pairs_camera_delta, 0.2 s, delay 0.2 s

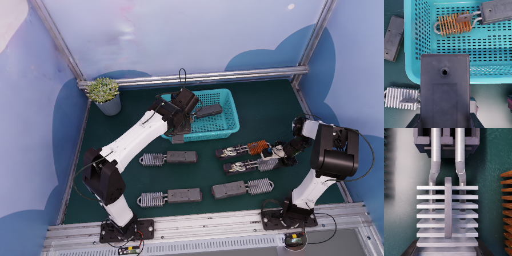R 354 148 998, -40 58 71, -18 -81 56, 53. L -58 -1 892, -2 13 99, 100 -7 3, 45. Camera 936, -3 -57 -82

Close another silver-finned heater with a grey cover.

R: position x=+0 y=+0 z=+0 grip=-17 | L: position x=+63 y=+9 z=-13 rotation rx=+1.4 ry=+10.6 rz=+11.3 grip=-14
